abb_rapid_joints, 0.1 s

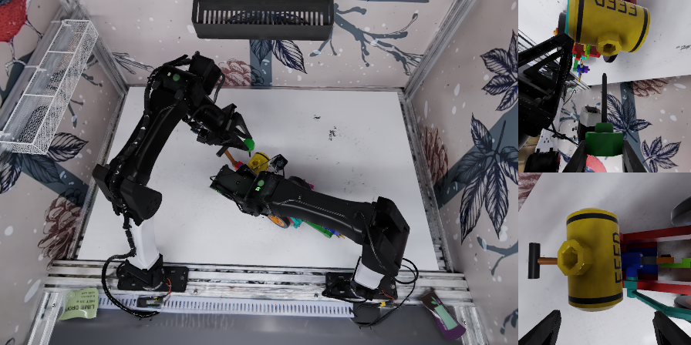R joints 66 101 84 -54 33 100, 246 16 160, 61 5 -79, -51 -73 -44, 79. L joints -24 114 129 -93 46 -104, 306 34 279, -15 -70 -70, 97 -24 3, 29. Camera -100 -22 908, 45 3 -89, 4 -100 -1
T_ROB_R: MoveAbsJ [65.9,100.5,84.2,-53.6,33.3,100.2], vmax, fine, tool0;
T_ROB_R: g_MoveTo 78.9;
T_ROB_L: MoveAbsJ [-23.9,114.5,128.7,-92.8,46.0,-103.7], vmax, fine, tool0;
T_ROB_L: g_MoveTo 29.1;

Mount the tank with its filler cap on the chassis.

T_ROB_R: MoveAbsJ [63.4,94.7,84.4,-58.0,32.8,99.1], vmax, fine, tool0;
T_ROB_R: g_MoveTo 79.8;
T_ROB_L: MoveAbsJ [-25.6,113.3,120.3,-83.9,45.4,-108.3], vmax, fine, tool0;
T_ROB_L: g_MoveTo 0.0;
